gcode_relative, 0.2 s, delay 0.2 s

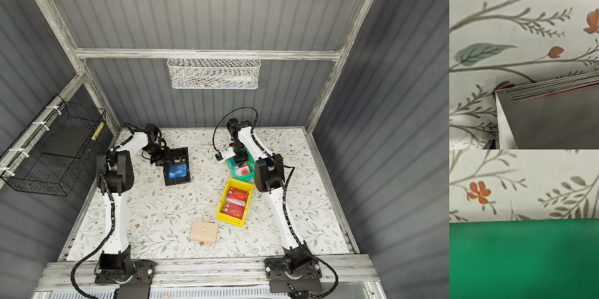R 490 -133 34, 5 0 -100, 96 29 5, 61. L 481 218 25, 6 -37 -93, 14 -92 37, 37. Camera -131 -49 871, 64 -2 -77, -2 -100 0

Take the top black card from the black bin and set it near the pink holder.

T1 G91 G1 X-0.3 Y0.6 Z-0.1 A0.1 B-0.2 C0.0 S52.8
T2 G91 G1 X0.0 Y0.0 Z0.0 A0.0 B0.0 C0.0 S38.2
